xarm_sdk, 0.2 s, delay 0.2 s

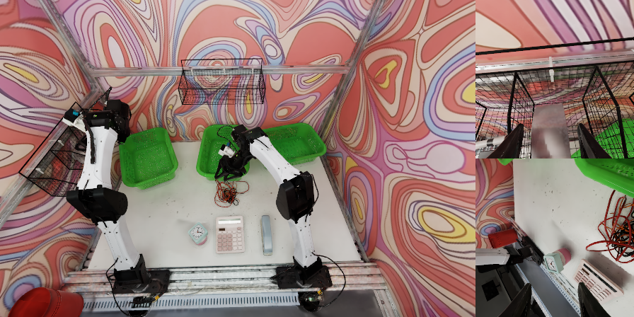R 332 -1 214, -23 67 -71, 24 -66 -71, 47. L 393 491 374, 6 93 -35, 100 -8 -5, 54. Camera -122 -65 881, 64 0 -77, -2 -100 -1
right.set_servo_cartesian([332.0, -1.5, 214.0, -134.9, -0.7, 19.2])
right.set_gripper_position(439)
left.set_servo_cartesian([393.0, 491.0, 374.0, -172.1, -69.3, 77.8])
left.set_gripper_position(510)

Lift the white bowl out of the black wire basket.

right.set_servo_cartesian([332.0, -1.5, 214.1, -134.9, -0.7, 19.2])
right.set_gripper_position(428)
left.set_servo_cartesian([395.4, 495.3, 358.1, -168.1, -65.7, 73.3])
left.set_gripper_position(509)
